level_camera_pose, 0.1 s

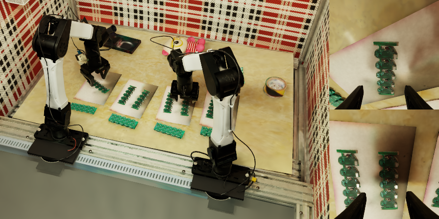R 80 1024 1001, 5 97 23, 99 -1 -16, 58. L -292 1025 1123, -1 100 -3, 68 3 74, 59. Camera 1068, 0 73 68, 100 0 0
R520756500505597523599499484058 L427756531499600497568503574059

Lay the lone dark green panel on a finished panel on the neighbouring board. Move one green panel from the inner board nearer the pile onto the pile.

R521760500505597523599498484058 L427760531500600500567500574058
